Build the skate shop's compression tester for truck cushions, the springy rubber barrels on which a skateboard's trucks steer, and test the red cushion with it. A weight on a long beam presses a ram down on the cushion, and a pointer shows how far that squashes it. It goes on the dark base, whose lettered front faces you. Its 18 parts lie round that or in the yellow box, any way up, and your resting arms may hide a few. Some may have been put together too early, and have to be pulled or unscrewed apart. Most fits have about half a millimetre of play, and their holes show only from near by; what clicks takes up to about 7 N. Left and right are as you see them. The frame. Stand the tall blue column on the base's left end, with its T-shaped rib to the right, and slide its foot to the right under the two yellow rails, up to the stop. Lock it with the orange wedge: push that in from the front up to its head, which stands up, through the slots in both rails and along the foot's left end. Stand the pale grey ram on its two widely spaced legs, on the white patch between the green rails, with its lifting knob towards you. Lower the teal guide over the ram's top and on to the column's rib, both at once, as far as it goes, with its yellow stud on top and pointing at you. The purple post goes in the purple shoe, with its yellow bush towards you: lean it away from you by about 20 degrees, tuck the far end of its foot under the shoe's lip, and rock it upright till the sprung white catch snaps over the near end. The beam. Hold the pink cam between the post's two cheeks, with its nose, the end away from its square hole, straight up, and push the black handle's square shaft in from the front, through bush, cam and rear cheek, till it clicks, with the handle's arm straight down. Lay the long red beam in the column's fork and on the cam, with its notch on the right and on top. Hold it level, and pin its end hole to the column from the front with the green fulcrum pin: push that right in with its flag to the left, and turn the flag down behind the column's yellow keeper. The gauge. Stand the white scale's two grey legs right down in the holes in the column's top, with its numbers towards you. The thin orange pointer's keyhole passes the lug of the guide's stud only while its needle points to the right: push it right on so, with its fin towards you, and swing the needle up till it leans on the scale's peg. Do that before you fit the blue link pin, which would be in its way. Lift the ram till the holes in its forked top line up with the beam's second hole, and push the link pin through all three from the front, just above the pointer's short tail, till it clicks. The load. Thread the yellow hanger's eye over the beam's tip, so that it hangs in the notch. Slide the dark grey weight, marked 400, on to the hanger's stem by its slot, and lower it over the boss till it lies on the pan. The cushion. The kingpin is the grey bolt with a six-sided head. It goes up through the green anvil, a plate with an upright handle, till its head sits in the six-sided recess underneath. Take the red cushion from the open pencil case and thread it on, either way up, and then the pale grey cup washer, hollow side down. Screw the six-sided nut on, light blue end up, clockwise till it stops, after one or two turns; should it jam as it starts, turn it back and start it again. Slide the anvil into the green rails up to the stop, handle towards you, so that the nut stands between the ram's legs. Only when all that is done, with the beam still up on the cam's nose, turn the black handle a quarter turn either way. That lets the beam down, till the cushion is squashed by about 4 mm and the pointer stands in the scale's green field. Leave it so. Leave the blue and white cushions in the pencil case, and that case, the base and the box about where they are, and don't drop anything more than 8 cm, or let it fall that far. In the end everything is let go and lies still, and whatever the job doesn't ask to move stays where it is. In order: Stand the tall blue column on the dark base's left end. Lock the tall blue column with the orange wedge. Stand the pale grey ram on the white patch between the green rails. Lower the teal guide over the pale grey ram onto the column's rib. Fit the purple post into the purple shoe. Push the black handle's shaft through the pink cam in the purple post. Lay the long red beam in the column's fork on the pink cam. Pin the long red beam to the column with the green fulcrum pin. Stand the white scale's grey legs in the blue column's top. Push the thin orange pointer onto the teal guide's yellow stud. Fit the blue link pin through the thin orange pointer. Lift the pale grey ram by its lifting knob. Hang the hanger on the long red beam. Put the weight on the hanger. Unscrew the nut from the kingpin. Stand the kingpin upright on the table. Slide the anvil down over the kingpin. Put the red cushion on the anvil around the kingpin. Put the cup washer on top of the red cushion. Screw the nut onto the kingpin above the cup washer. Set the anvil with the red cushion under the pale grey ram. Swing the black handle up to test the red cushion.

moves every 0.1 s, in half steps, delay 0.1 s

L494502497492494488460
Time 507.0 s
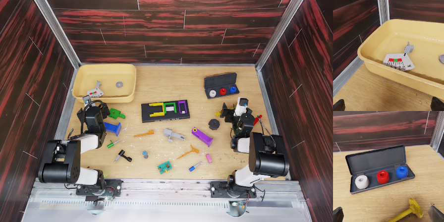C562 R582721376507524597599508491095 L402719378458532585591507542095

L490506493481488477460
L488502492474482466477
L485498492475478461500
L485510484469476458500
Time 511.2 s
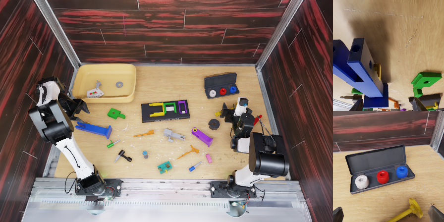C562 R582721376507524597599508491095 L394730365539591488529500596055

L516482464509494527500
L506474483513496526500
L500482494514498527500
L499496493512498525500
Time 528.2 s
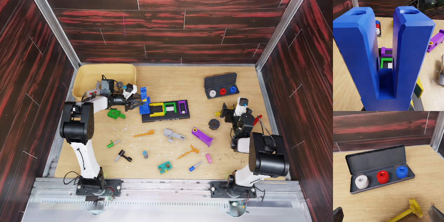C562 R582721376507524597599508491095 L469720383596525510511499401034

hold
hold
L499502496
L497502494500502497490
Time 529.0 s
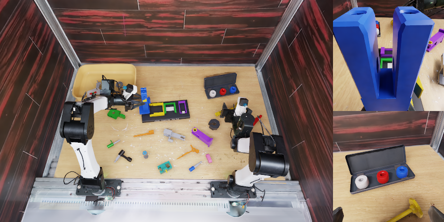C562 R582721376507524597599508491095 L469720383596525509510500400034

L492504488497504494490
L493502493
L492504494
L492506494
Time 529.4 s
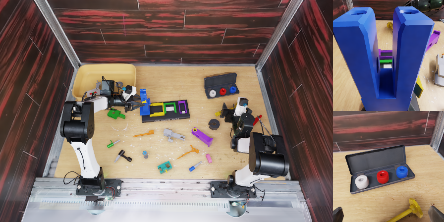C562 R582721376507524597599508491095 L469720381597522506506499400034

L493508493
L493510490
L493510490
L493510493
L495506494
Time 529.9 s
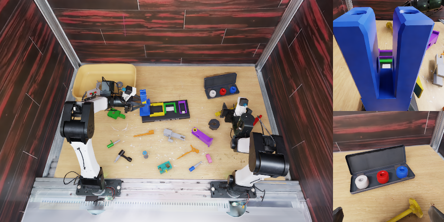C562 R582721376507524597599508491095 L469721381597522506506499400034

L493506495
L494504497
L496502498
L499502499
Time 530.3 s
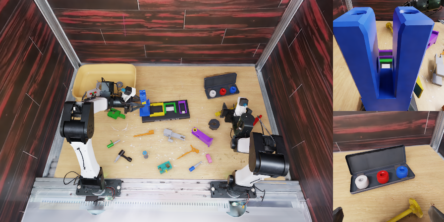C562 R582721376507524597599508491095 L469721380598521506506499400034

L499502499
hold
hold
hold
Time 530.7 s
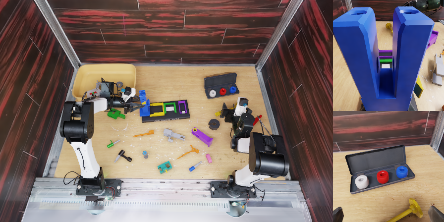C562 R582721376507524597599508491095 L469721380598520506506499400034

L501502501498496504490
L503500503498496504490
L505500506498496504490
L508500506
L511500506
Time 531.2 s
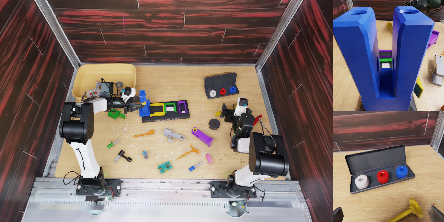C562 R582721376507524597599508491095 L469721380598521506507498400034

L512500508
L512500508
L515500508504498504490
L517500506506498503490
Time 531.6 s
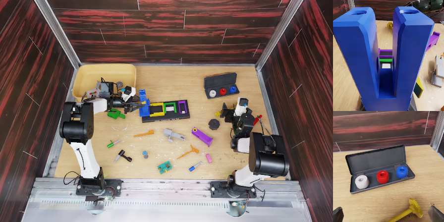C562 R582721376507524597599508491095 L469721380597521507508497400034

L520500506506500503490
L520502506506500503490
L520502506
L518502505
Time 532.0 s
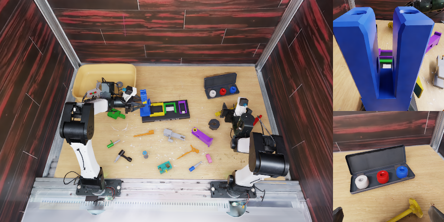C562 R582721376507524597599508491095 L470721381597522508509497400034

L515502505
L513500505
L511502503
L511502503
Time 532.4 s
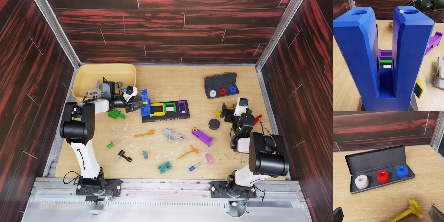C562 R582721376507524597599508491095 L471721381597522508509497400034

L511502503
L508502503
L506502503
hold
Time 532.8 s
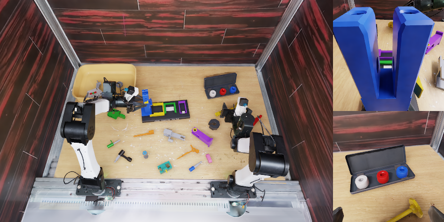C562 R582721376507524597599508491095 L472721381597522508509499400034

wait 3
L504500502
L510500502500502497490
L513500502502504496490
L514500501502504496490
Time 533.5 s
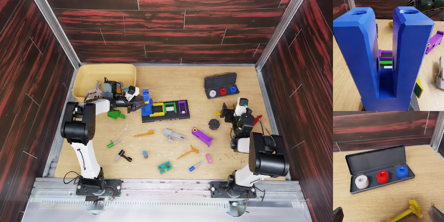C562 R582721376507524597599508491095 L473721381597523508509499400034

L514500501502504496490
L513500502
L513500502
L513500502
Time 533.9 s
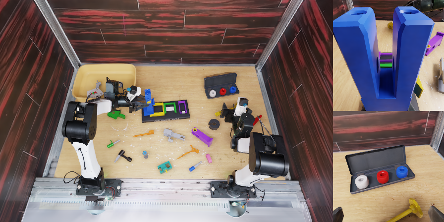C562 R582721376507524597599508491095 L475721381597522507508499400034

L514500503
L515500502
L515500502
L500500500500500500490
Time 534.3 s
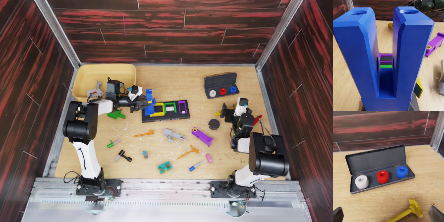C562 R582721376507524597599508491095 L476721381597522507508499400034

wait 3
L504502499
L508504500
L506504500
L506504500
L506504500
L506502500
L506504500
L506504500
L506502500
L506504500
L504500496
L503496492
L507498493
L514498492
L519498494
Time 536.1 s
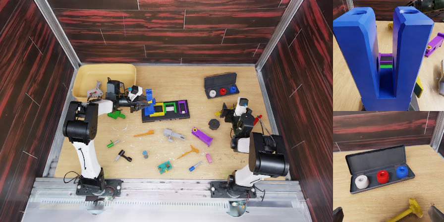C562 R582721376507524597599508491095 L476721381597522508508499400034

L523498495
L516498496
L513498496
L513498496
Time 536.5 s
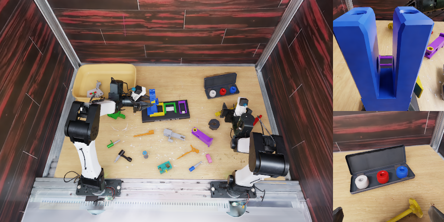C562 R582721376507524597599508491095 L480721381597523508508500400034

L514498498
L516498496
L521498497
L527498500
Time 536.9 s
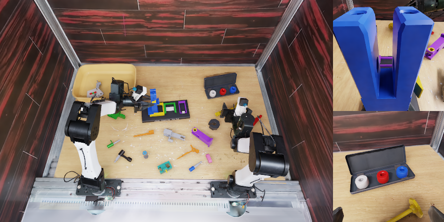C562 R582721376507524597599508491095 L481721382597523509509500400034

L533498500
L500500500500500500490
L500500500
L500500497
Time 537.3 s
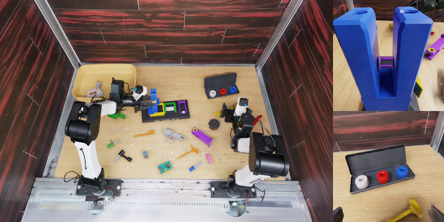C562 R582721376507524597599508491095 L481721382597523509509500400034

hold
L496500496500500500523
L490498493500500500523
L489498491500500500521
L488498492
L489496494
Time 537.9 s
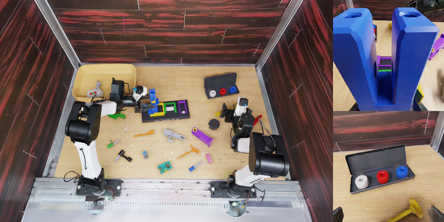C562 R582721376507524597599508491095 L481721381597523508509499400056

L489494494
L489494494
L489494494
L492494494
L494492497
L494494500
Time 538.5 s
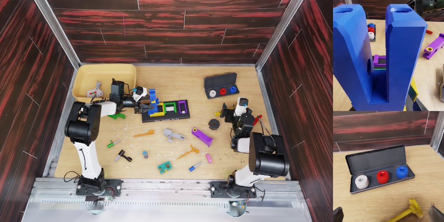C562 R582721376507524597599508491095 L481721380597524508509499400056

L494498500
L496500498
hold
hold
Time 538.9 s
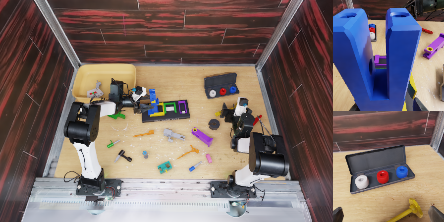C562 R582721376507524597599508491095 L480721380597524509509500400056

hold
hold
hold
L475492499
L451488497
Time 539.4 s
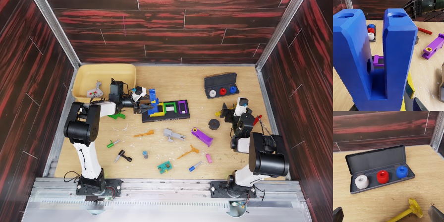C562 R582721376507524597599508491095 L480721380597523508508499400056

L443502498488492505500
L452518495474486510500
L471536492463482513460
L479548492455478517460
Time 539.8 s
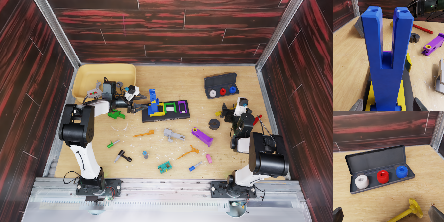C562 R582721376507524597599508491095 L472720380596525511513495401048

L482556498452474519461
L483558502451470521483
L488562505451468521495
L493564507450468522500
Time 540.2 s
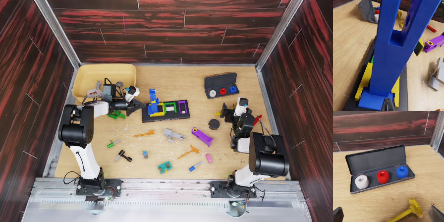C562 R582721376507524597599508491095 L470726379593534514523476406000

L502564509454470521500
L508562509458472520500
L512556508467478517500
L515552508475484512500
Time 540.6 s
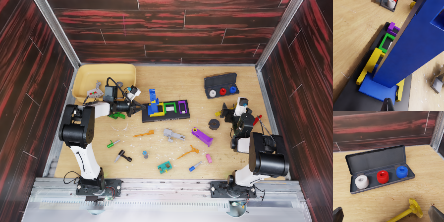C562 R582721376507524597599508491095 L469731379588544518537462415000

L514548509483490511500
L517546509487492507500
L518542511493494507500
L521536514494496505500
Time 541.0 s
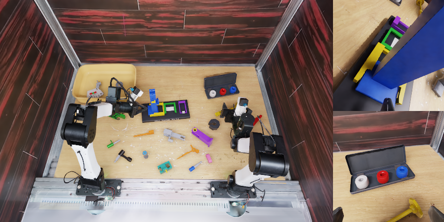C562 R582721376507524597599508491095 L471734379586548518541457420000

L521534514497496506500
L518534513497496506500
L514528515498496504500
L508526514
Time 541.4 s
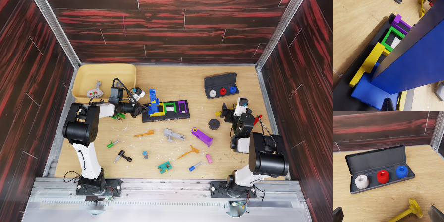C562 R582721376507524597599508491095 L473736379586549518542456420000

L507524513
L505524512498496504500
L505524512498496504500
L505526512497496506500
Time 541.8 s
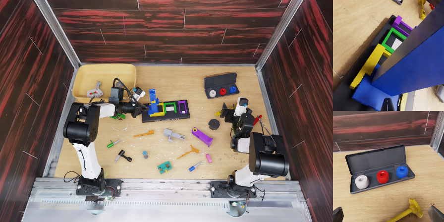C562 R582721376507524597599508491095 L474737380586548519542456420000

L505522509
L504510507
L502500509
L501500504
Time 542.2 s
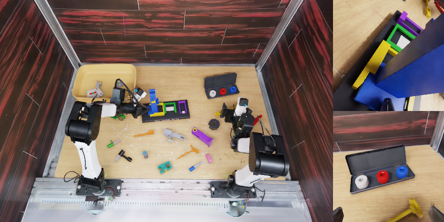C562 R582721376507524597599508491095 L474740380584550519544456422000

hold
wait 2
L507500499500502497500
L513500499
L513500499
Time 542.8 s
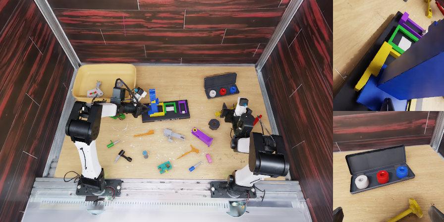C562 R582721376507524597599508491095 L475740381584550519544456422000

L514500498
L516500499
L513500499
L516500499
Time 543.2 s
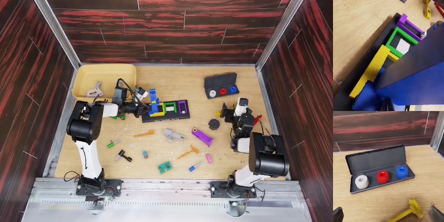C562 R582721376507524597599508491095 L476740381585550519544456421000

L518500499
L516500499
L517500501
L517500501
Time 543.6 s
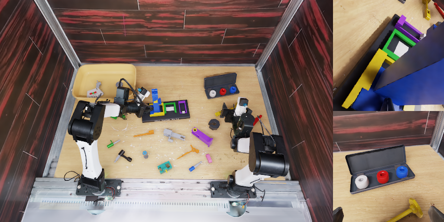C562 R582721376507524597599508491095 L479740381585550519543456421000

L514500501
L517500501
L517500501
L514500501
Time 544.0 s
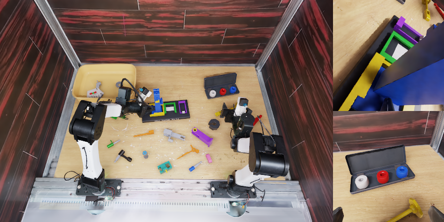C562 R582721376507524597599508491095 L481740381585550519543456421000

L516496499500502500500
L516494499501504499500
L514494498
L514494498
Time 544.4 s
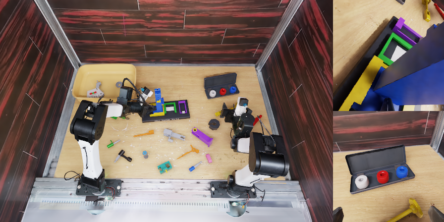C562 R582721376507524597599508491095 L483740381585550519544456422000

L514494498
L513494499
L514494498
L514494498
L513494499
L513494499
L513494499
R473486495492490494460 L496488496
R448472488482480489460 L478484493501502499500
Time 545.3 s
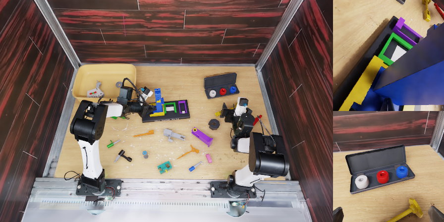C562 R582721375507524597599508491085 L483740381584550518544455422000

R445464488484480488460 L473482492
R435466489478476485477 L454472494500498500500
R430494483467472482487 L432462497498494504500
R443510482467476484500 L436462499500494503500
